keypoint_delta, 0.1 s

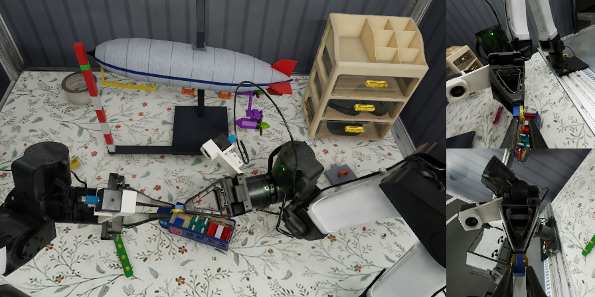R -28 504 280, -96 -4 -29, -16 90 40, 11. L -74 500 268, 99 15 4, -2 40 -92, 11. Camera 696, 4 78 63, 100 -5 0

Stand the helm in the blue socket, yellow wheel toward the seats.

R500500500498510504502490496 L504501500500497506499500498
